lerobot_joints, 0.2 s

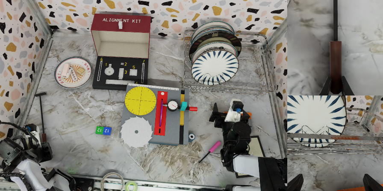R joints 3 88 10 61 8 -1, 351 -310 88, 96 -9 -26, -8 -100 5, 93. L joints 60 51 18 -37 16 37, 131 431 20, 44 15 -89, 34 -94 1, 17. Camera -7 22 887, 43 2 -90, 8 -100 1
{"right_j1.pos": 3.1, "right_j2.pos": 88.0, "right_j3.pos": 10.2, "right_j4.pos": 61.1, "right_j5.pos": 7.8, "right_j6.pos": -1.3, "right_grip.pos": 100, "left_j1.pos": 60.2, "left_j2.pos": 50.5, "left_j3.pos": 18.1, "left_j4.pos": -37.2, "left_j5.pos": 16.2, "left_j6.pos": 36.9, "left_grip.pos": 18}

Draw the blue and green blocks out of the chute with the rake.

{"right_j1.pos": 3.1, "right_j2.pos": 88.0, "right_j3.pos": 10.2, "right_j4.pos": 61.1, "right_j5.pos": 7.8, "right_j6.pos": -1.3, "right_grip.pos": 100, "left_j1.pos": 60.2, "left_j2.pos": 51.5, "left_j3.pos": 17.1, "left_j4.pos": -33.3, "left_j5.pos": 16.0, "left_j6.pos": 36.5, "left_grip.pos": 0}
